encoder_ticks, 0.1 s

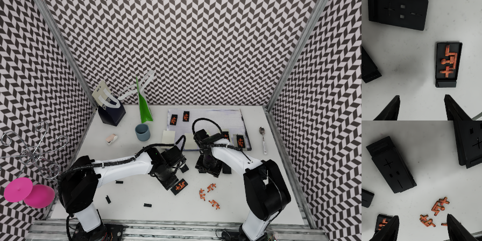R joints 30 99 71 -62 0 53, 264 -151 70, -1 -1 -100, -39 -92 1, 61. L joints -52 101 70 -50 -2 -6, 220 34 58, 10 -10 -99, -71 -70 0, 61. Camera -102 -61 881, 64 5 -77, 6 -100 -2
2390,3175,2853,1348,2050,2648,61,1457,3199,2842,1483,2029,1978,61

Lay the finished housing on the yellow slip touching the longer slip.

2300,3180,2838,1375,2047,2434,61,1403,3225,2867,1530,2008,1914,60
